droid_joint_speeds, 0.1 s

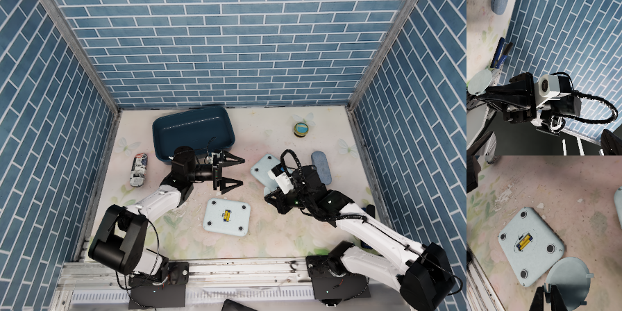R joints 35 60 37 -23 -23 14, 209 -82 145, 30 68 -66, 58 -69 -44, 4. L joints -24 87 42 36 66 -106, 268 15 235, -1 -100 -7, 41 -7 91, 87. Camera -112 43 980, 51 -1 -86, -4 -100 -1

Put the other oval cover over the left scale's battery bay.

[-0.26, 0.05, -0.20, 0.81, -0.57, 0.00, 0.99, 0.00, 0.00, 0.00, 0.00, 0.00, 0.00, 0.05]
